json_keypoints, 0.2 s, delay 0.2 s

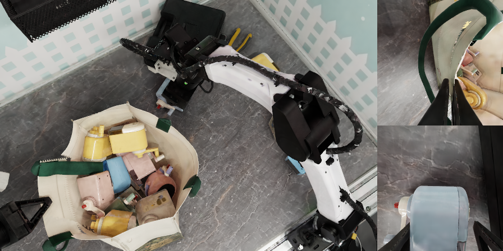R 507 -181 45, 26 18 -95, 49 -87 -3, 77. L 369 212 188, 22 -76 -62, -22 -65 72, 4. Camera 160 1 820, 29 -18 -94, -53 -85 0
{"right": {"points": [475.7, -203.1, 158.9, 483.0, -138.9, 46.9, 530.6, -222.9, 43.5]}, "left": {"points": [343.0, 302.5, 261.6, 366.9, 204.1, 196.1, 372.1, 219.5, 179.0]}}

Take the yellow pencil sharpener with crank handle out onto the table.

{"right": {"points": [455.7, -214.6, 263.9, 463.6, -137.6, 160.0, 497.0, -227.2, 141.8]}, "left": {"points": [343.0, 302.5, 261.6, 367.3, 205.2, 194.8, 371.6, 218.3, 180.3]}}
